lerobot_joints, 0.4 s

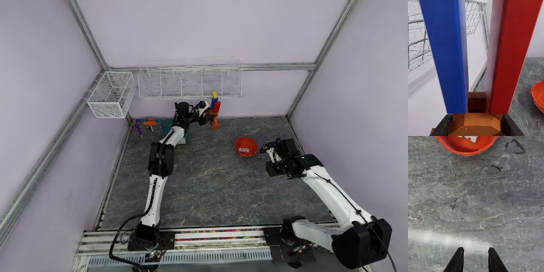R joints 10 66 56 -56 0 0, 262 -259 145, 40 7 -91, 18 -98 0, 23. L joints -14 146 123 17 53 17, 609 9 197, 38 -92 -8, -91 -35 -21, 50. Camera -106 77 873, 63 -2 -78, -3 -100 0
{"right_j1.pos": 10.0, "right_j2.pos": 66.3, "right_j3.pos": 56.0, "right_j4.pos": -55.6, "right_j5.pos": 0.1, "right_j6.pos": -0.3, "right_grip.pos": 24, "left_j1.pos": -14.3, "left_j2.pos": 146.0, "left_j3.pos": 123.1, "left_j4.pos": 17.1, "left_j5.pos": 52.9, "left_j6.pos": 16.9, "left_grip.pos": 52}

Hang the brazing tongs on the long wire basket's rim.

{"right_j1.pos": 10.0, "right_j2.pos": 66.3, "right_j3.pos": 56.0, "right_j4.pos": -55.6, "right_j5.pos": 0.1, "right_j6.pos": -0.3, "right_grip.pos": 24, "left_j1.pos": -13.9, "left_j2.pos": 148.6, "left_j3.pos": 124.9, "left_j4.pos": 15.2, "left_j5.pos": 55.1, "left_j6.pos": 17.5, "left_grip.pos": 21}
